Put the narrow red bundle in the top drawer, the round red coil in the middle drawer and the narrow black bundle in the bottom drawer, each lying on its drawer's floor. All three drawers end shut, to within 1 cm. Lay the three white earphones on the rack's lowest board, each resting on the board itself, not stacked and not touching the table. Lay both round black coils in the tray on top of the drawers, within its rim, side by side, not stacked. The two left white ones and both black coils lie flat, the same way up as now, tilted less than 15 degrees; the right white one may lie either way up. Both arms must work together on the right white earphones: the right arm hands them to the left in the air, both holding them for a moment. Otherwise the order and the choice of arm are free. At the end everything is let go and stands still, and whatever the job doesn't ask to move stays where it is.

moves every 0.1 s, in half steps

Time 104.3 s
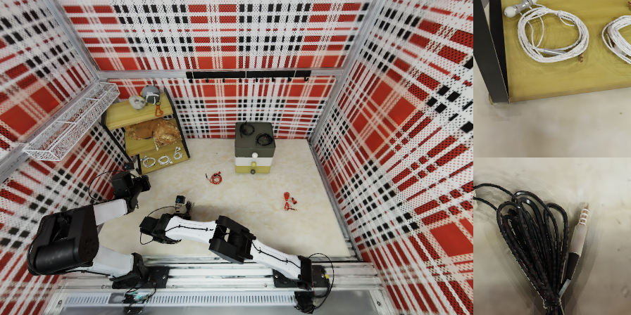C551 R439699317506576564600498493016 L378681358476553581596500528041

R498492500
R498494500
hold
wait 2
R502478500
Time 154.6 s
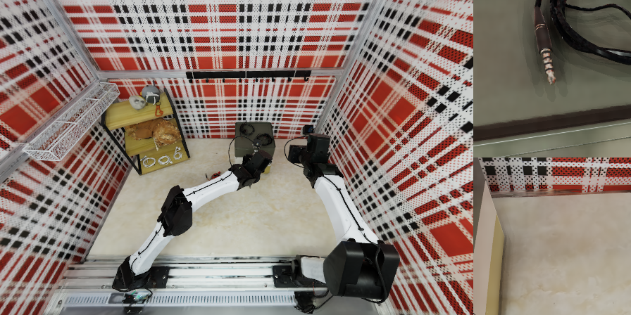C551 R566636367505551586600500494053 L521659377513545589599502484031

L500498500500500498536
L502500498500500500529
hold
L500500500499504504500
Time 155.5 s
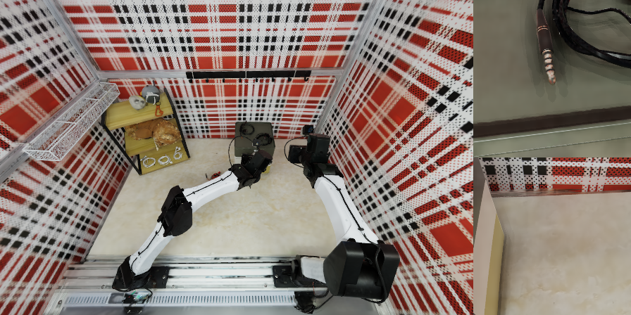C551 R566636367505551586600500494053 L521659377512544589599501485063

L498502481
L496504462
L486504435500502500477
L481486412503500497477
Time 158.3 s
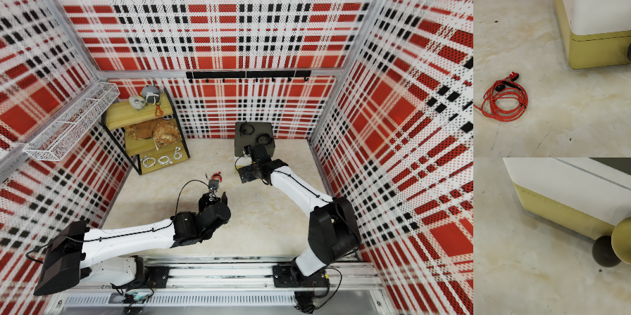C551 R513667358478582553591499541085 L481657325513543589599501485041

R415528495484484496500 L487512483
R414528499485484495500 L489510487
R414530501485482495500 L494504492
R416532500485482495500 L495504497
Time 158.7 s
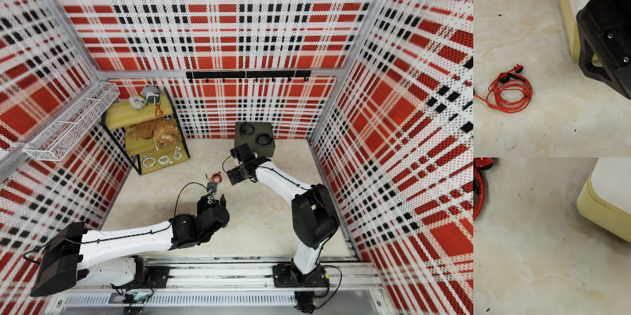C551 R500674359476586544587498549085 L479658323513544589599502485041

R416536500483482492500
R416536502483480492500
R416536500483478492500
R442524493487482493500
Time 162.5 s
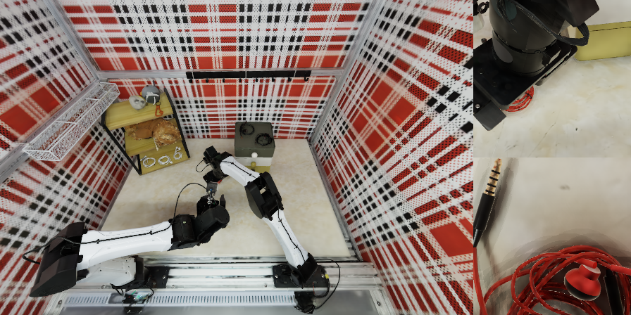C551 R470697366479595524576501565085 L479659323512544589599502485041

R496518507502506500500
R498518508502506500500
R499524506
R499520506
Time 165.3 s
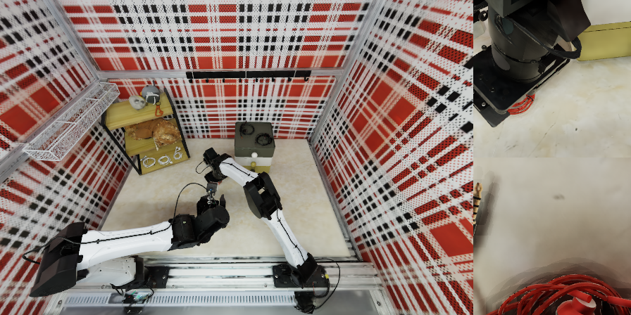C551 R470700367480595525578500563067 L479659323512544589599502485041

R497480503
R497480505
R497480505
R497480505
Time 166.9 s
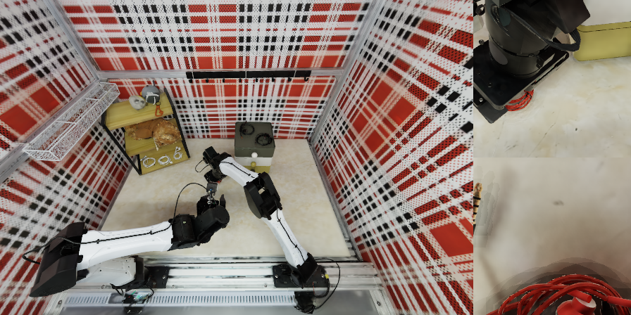C551 R469698367480595525578500562067 L479659323512544589599502485041

R503496497
R503496497
R502496498
R502494498
R500492500
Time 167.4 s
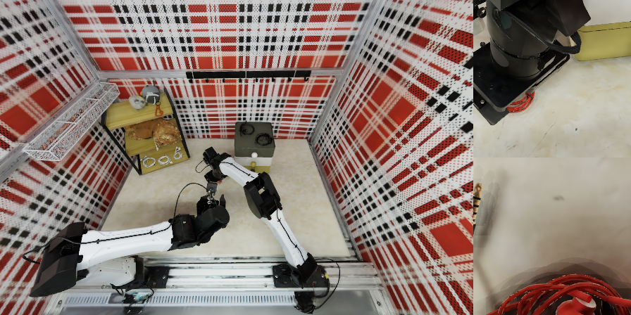C551 R470699367480595525578500562067 L479659323512544589599502485041

R500492500
R500490502
R500490502
R500472500
R502452500
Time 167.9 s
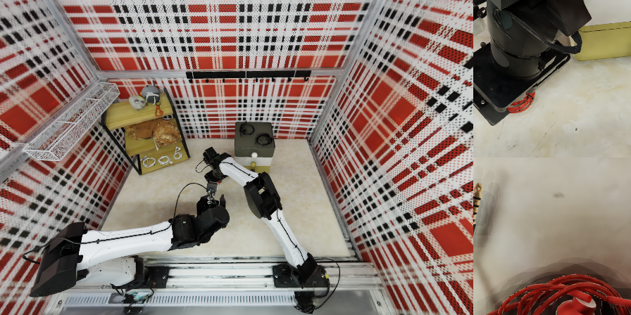C551 R470698367480595524578500562067 L479659323512544589599502485041

R518432492500496500490
R532418485502492500490
R539424480502490500490
R552442471498488500490
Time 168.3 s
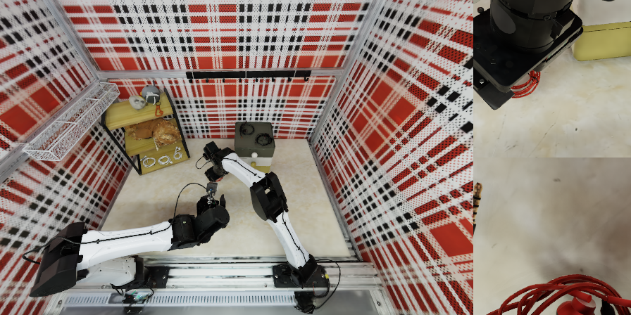C551 R473685364478594527576499565067 L479659323512544589599502485041

R565464467497486497490
R572480461493484496490
R572476461494482499490
R566466463496480501490
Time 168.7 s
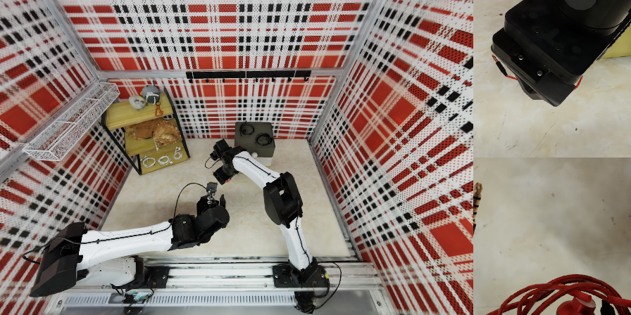C551 R485679358479595524572498569067 L479659323512544589599502485041

R562462463498480502490
R562462463498478502490
R565468457496478501490
R565472457494478501490
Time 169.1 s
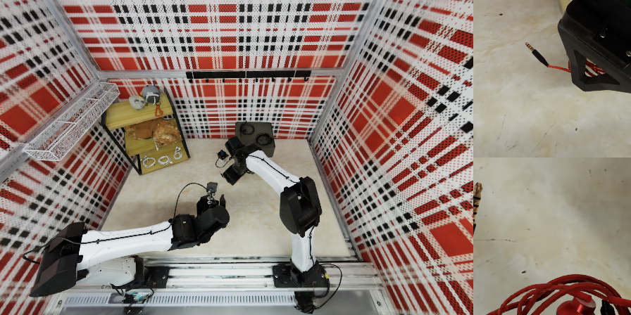C551 R496671353476594524566498575067 L479659323512544589599502485041

R569474458492478498490
R569474458492478498490
R569476458490478498490
R573478459490476500490
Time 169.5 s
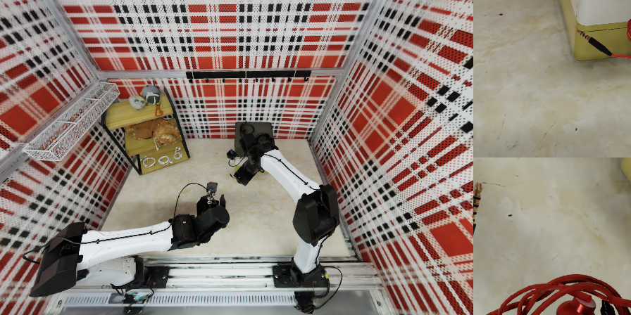C551 R508663349475594522560497580067 L479659323512544589599502485041

R574480461490476500490
R575482459490476500490
R575486468490476500490 L508502508500500500515
R576488472488474499490 L517506516500500500515
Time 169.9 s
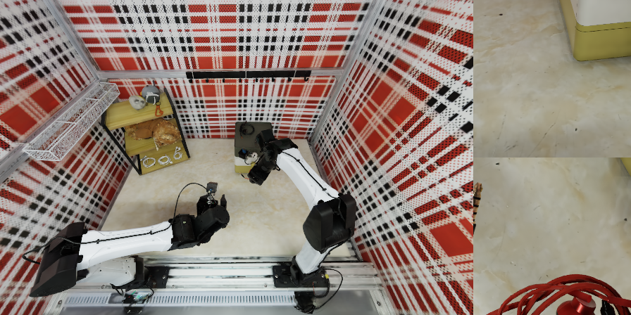C551 R522658346475595520554496584067 L479659323512544589599502485051

R577492478488474499490 L525510524500500500508
R577492486489474502490 L543518536
R575490496493474505490 L554516551
R572490500493474505490 L561514559
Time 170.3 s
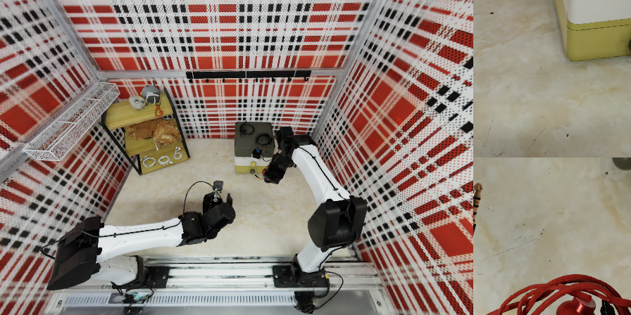C551 R537655346475595517547496588067 L484662328512544589599503485055

R571498504491472504490 L566514564
R570508506489472504490 L570516565
R570522506487472505490 L569518567
R569528505485474505490 L569522567
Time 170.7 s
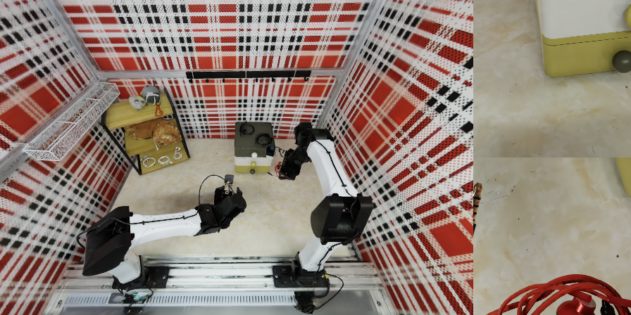C551 R551653348475596516539495592067 L494666337512544589599503486055

R562526506486476507490 L569524569
R554524506488476508490 L567524566
R538522502488480508490 L567526566
R527522498488482510490 L565526566
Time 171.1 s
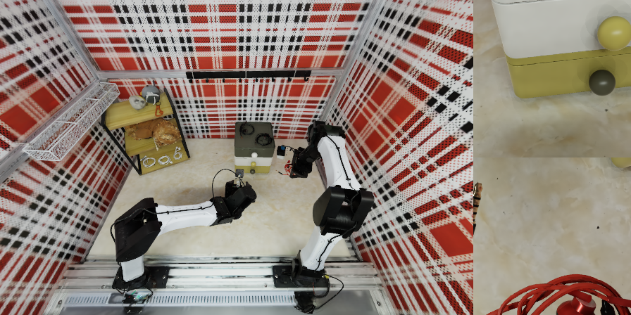C551 R562654351475596514531494595067 L504669346512544589599502486055

R517522498488486510490 L562528563
R507522497488490510490 L541522546
R499522496486494509490 L534522540
R493522496486496509490 L531522538
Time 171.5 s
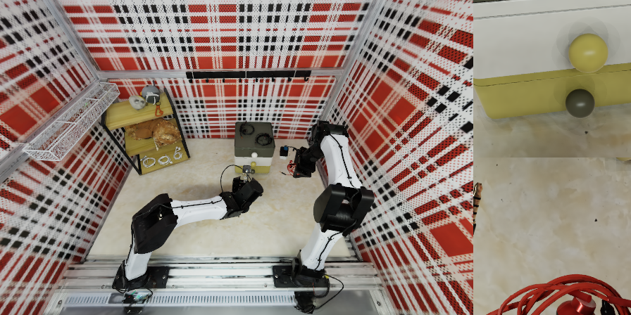C551 R564654351475596513527494596067 L511671352513543589599501485055

R491522496488498510490 L532524540
R493522496488498510490 L527530535
R493524496488498510490 L520530529497502505500
R493520496488500510490 L513526523497502505500
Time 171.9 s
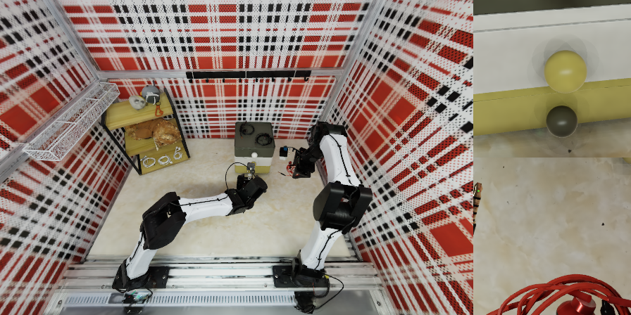C551 R563656351473596509526498597067 L515672356514543589599500485055

R497512497492500506490 L511524523
L511524523
R498496500 L513526523
R498496500 L511530523497500505500
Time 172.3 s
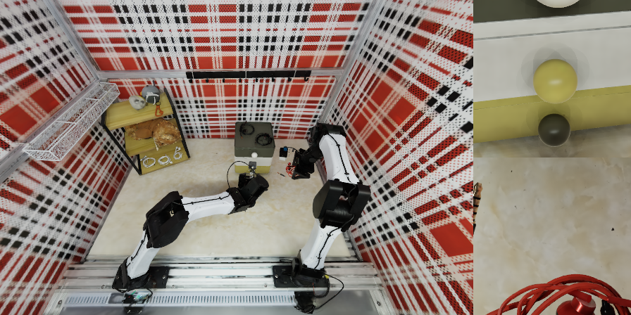C551 R563657350470595507526501597067 L517672358514542590599500484055

L510530521497500505500
L506528518495500505500
L503524515495500505500
L501522515
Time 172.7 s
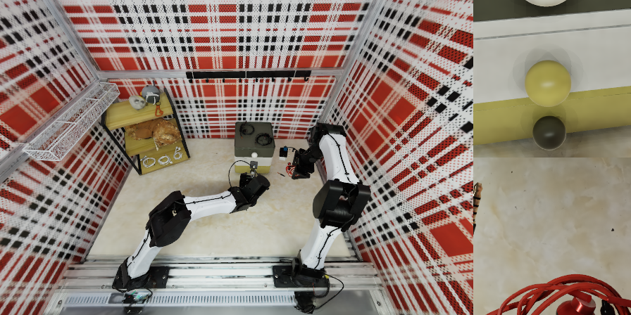C551 R563657350470595507526501597067 L519673359514543589599500484055

L499522512
L499524512
L499524512
L500522510
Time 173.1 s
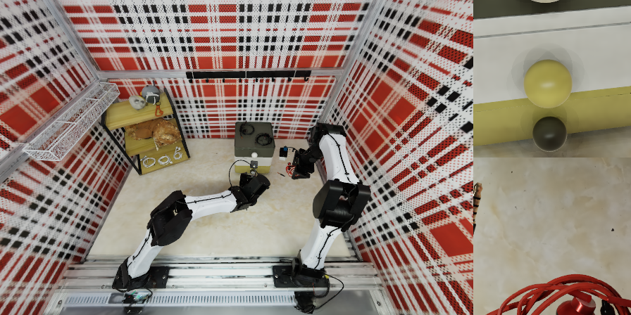C551 R563657350470595507526501597067 L519675360514544589599501484055

L499516506
L500504502
L502496500
L502494500
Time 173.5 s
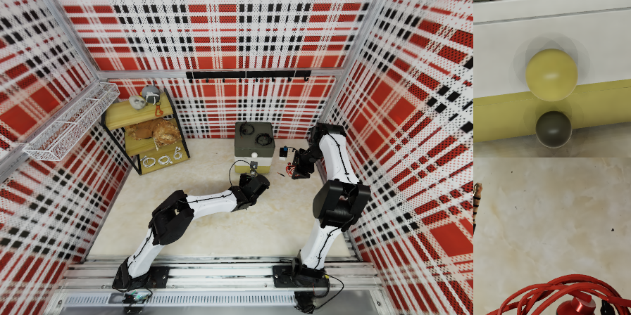C551 R563657350470595507526501597067 L518677361513545588599502484055

L502494500
hold
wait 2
L502498517
L504500536
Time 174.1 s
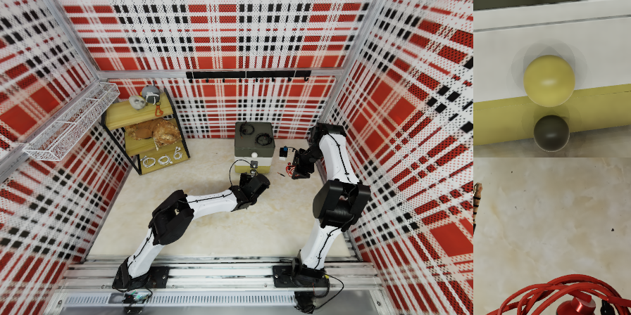C551 R563657350470595507526501597067 L519675362514544589599501484055

L507502553
L502512554
L501518543
L503518525
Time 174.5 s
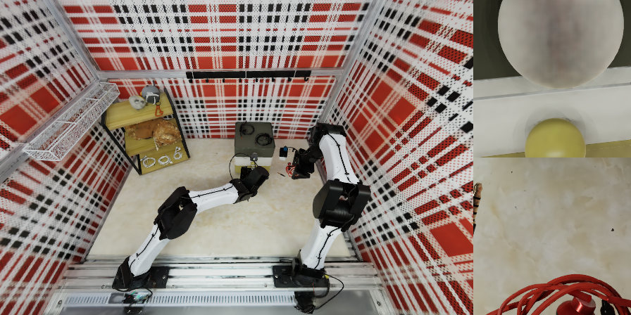C551 R563657350470595507526501597067 L519675371513543589599500486055

L504514517
L505512515
L504510517
L500512516
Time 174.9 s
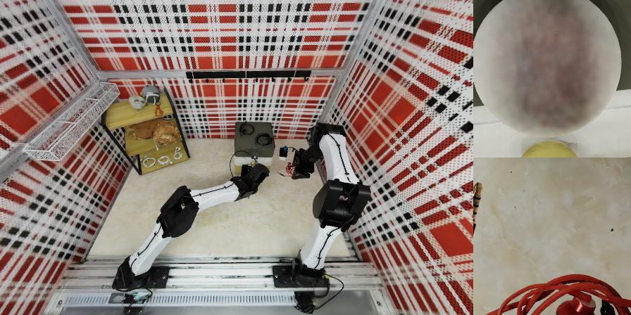C551 R563657350470595507526501597067 L520675373514544589599500485055

L500514516
L501514515
L502512517
L501512513
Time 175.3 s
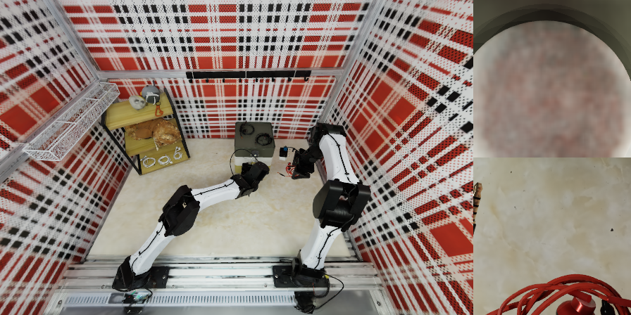C551 R563657350470595507526501597067 L521675376513544589599500485055

L499512506
L498514502
L498514500
L498512500
L498512500
L498512500
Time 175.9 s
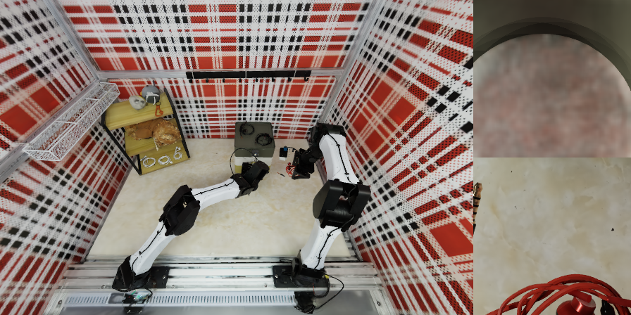C551 R563657350470595507526501597067 L521675376514544589599501485055

L498512500
L498510500
L498506500
L498504500
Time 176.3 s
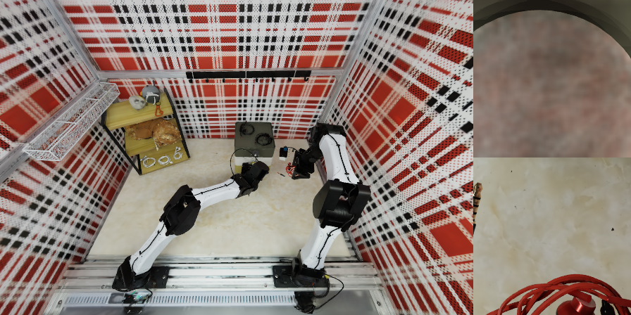C551 R563657350470595507526501597067 L521676376513545588599501484055

hold
hold
L498504500502498500460
L498502500502498500460
L498502500502500500465
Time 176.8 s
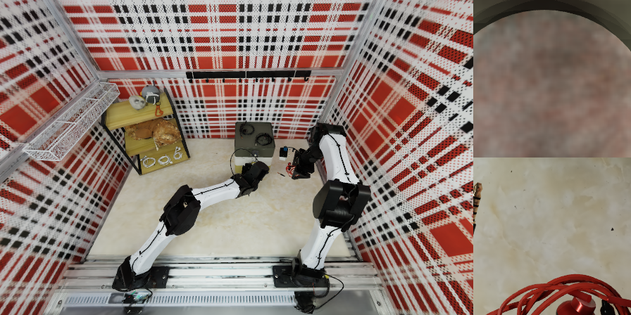C551 R563657350470595507526501597067 L521676376513544589599501485029

L500502500500500500473
L500502500500500500472
L500502500500500500472
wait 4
L499502487
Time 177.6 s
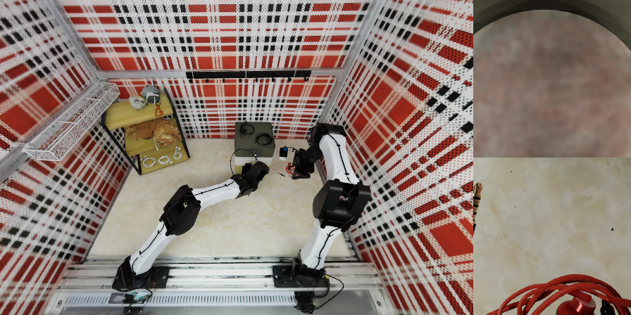C551 R563657350470595507526501597067 L521676377513544589599501484029

L499502475
L499504457
L499504440
L494504425
